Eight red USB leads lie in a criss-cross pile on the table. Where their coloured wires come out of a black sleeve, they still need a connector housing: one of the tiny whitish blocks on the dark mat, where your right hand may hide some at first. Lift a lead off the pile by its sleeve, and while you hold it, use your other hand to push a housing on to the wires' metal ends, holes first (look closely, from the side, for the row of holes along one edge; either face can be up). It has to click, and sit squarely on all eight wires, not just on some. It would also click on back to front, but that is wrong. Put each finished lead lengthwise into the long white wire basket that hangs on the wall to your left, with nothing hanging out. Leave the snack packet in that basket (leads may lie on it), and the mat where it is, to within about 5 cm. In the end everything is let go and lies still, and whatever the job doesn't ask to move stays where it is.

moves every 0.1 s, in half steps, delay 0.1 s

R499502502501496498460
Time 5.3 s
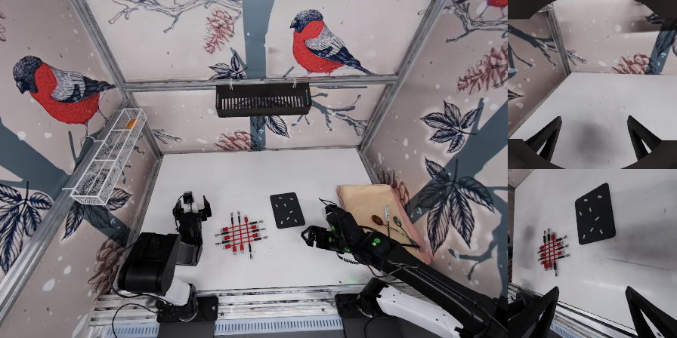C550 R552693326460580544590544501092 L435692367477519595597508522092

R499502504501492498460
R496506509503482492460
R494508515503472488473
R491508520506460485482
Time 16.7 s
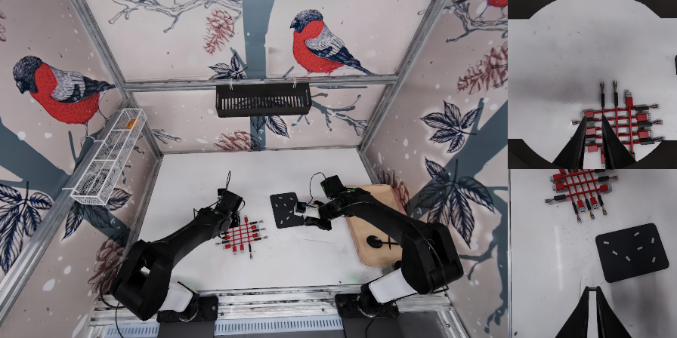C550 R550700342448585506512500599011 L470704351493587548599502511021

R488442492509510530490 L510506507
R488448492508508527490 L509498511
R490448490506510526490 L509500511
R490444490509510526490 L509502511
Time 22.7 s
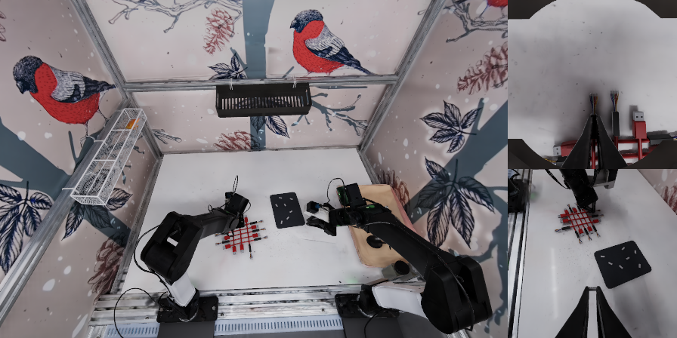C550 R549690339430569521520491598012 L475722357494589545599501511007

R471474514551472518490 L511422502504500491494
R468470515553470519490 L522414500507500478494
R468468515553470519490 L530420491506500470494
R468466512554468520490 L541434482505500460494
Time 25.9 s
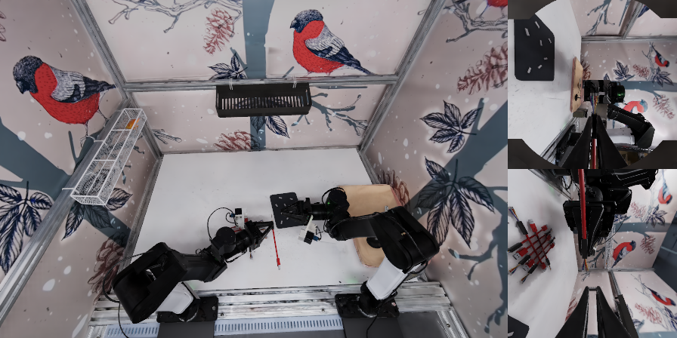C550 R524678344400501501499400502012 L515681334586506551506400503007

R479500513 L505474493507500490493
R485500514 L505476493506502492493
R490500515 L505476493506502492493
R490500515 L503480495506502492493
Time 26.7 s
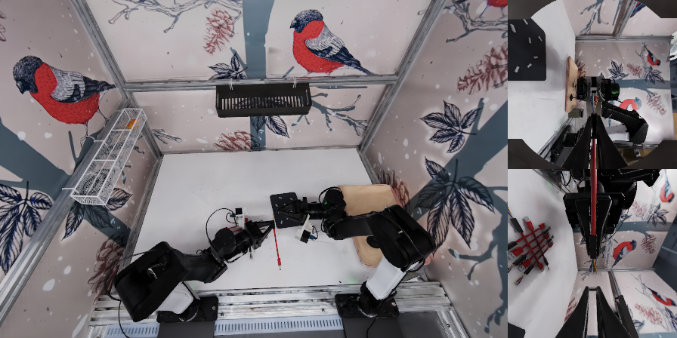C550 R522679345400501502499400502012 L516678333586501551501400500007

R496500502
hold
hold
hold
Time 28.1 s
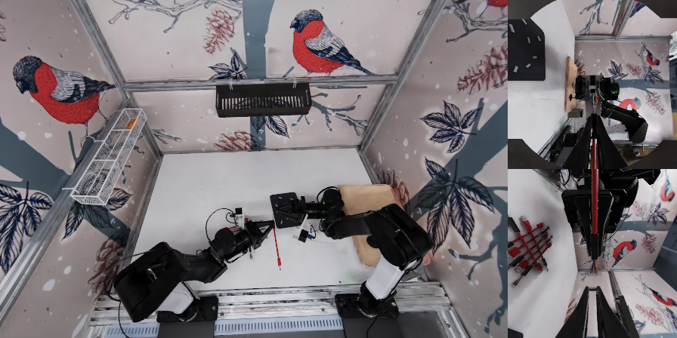C550 R520678345400500502500400503012 L516678333586500551501400499007

R483500500
R488500499
R491502499499502497490
R496502502
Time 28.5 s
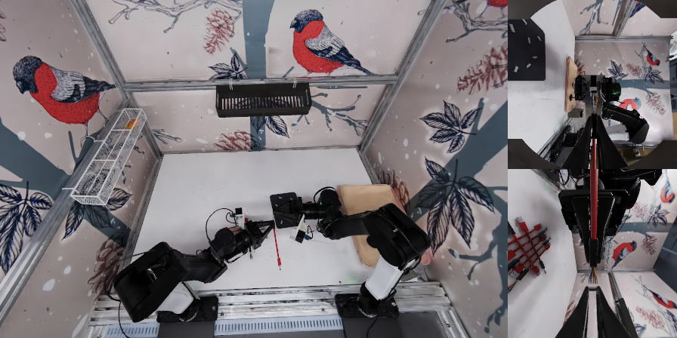C550 R517678345400500501500400502012 L516678333586501551501400500007

hold
hold
hold
hold
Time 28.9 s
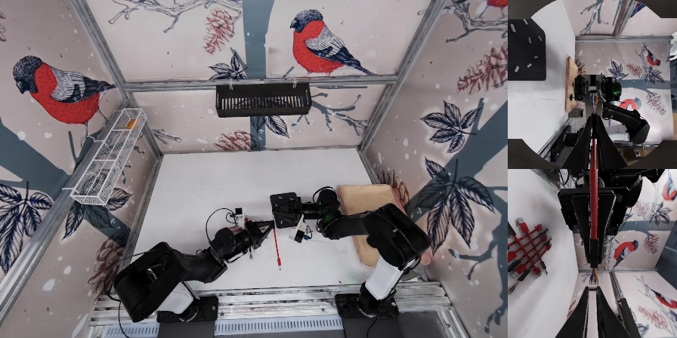C550 R517679345400501502499400504012 L516678333586501551501400500007

hold
R501496498
R501494498
R501492498
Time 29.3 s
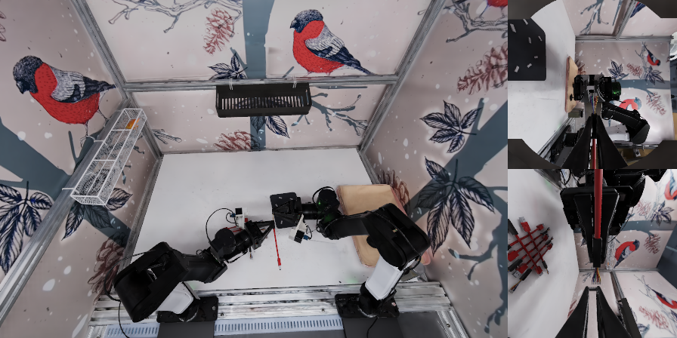C550 R517680345400502502498400504012 L516678333586501551501400500007

R501492498
R501494498
hold
hold
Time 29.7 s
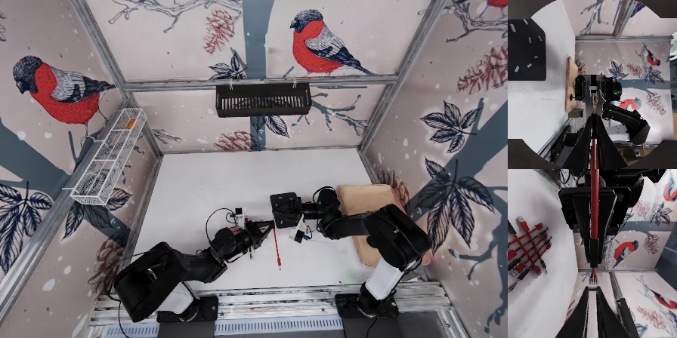C550 R517679345400501502499400503012 L516678333586501551501400500007

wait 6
L500500500498500499493
L500500500495500497493
R501500496500496500490
R500500490500494500490
R500500486500490500490
R501500481500488500490
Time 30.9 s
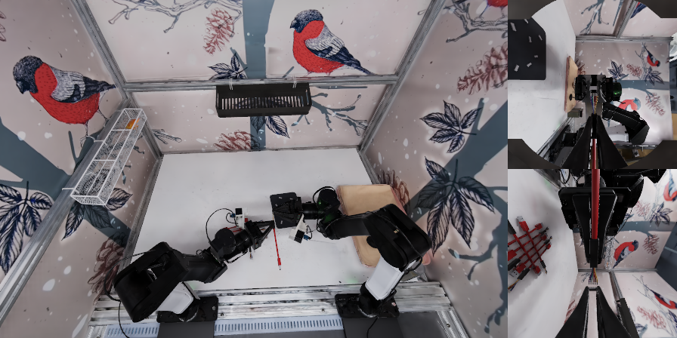C550 R517679345400501502499400502012 L516678333586501551500400501007

R500500483500488500490
R499500487500492500490
R500500490500494500490
R500500493
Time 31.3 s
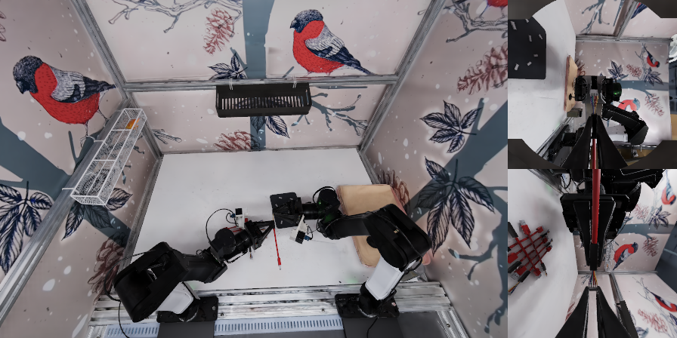C550 R517679344400501499499400502012 L516678333586501551500400502007

R500500493
R500500493
R500500493
R499500494
R501500496
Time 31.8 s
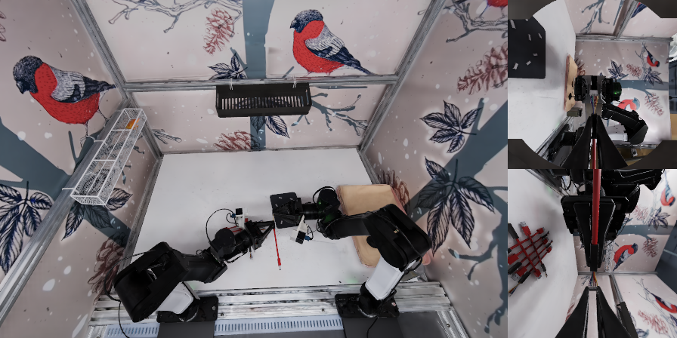C550 R517678343400501498499400502012 L516678333586501550500400502007

hold
hold
R498502482498490499490 L492500516500490500493
R497504469498484499490 L484498528500484500493
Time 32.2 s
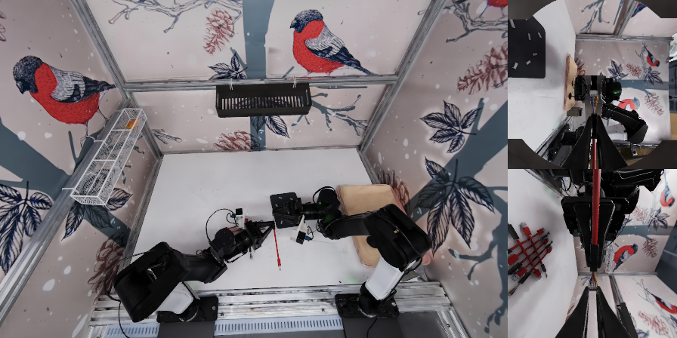C550 R517678343400501498499400502012 L516678332586501550500400502007

R494504455498478499490 L476496539500476500493
R493506442498472499490 L472494549500470500493
R491506431497466498490 L464492560500464500493
R491508417496460499490 L456490572503458499493
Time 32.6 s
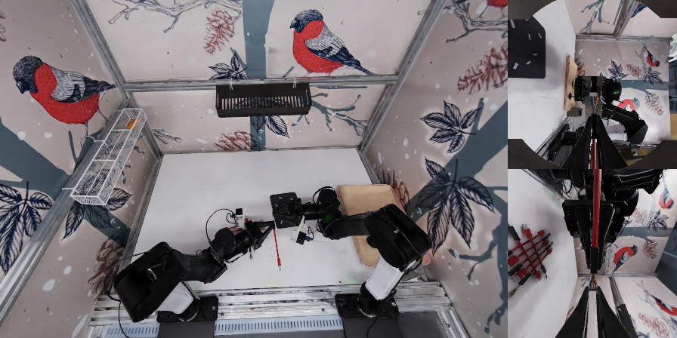C550 R517679342400501496499400502012 L516678332586501550500400502007

R490508418496460499490 L456490572503458499493
R492508419496462499490 L457490570503458499493
R492508419496462499490 L457490570503458499493
R492508419496462499490 L457490570503458499493
R494506438496470499490 L467492555501468498493
R497504452496476499490 L475494544500474500493
R497504462497482498490 L482496534500480500493
R497504462498482499490 L482496534500480500493
R496502471498486499490 L485496526500484500493
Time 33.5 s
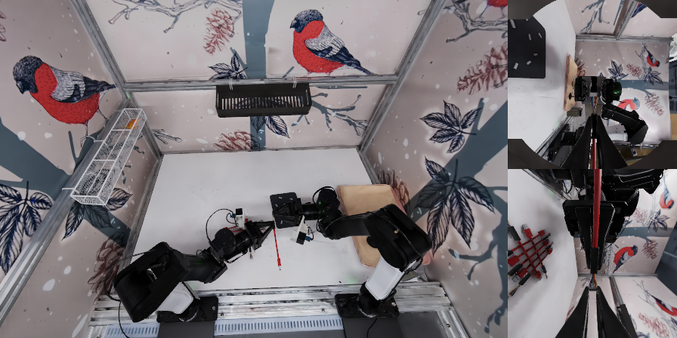C550 R517679342400502496498400502012 L516678332586501550500400502007

R499502477497488501490 L488498521500488500493
R497502483497492501490 L492498516500490500493
R498502489497494501490 L495498511500492500493
R499502494498498499490 L498500506500496500493
R500500500498500499490 L502500501500498500493
R499500504498502499490 L504500498500500500493
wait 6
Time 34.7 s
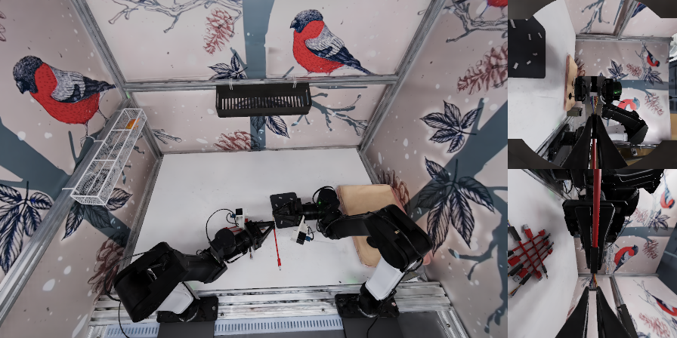C550 R517679342400502496498400502012 L516678332586501550500400502007

hold
R501500503502502501515
R501500503502502501515
R501500503502502501512
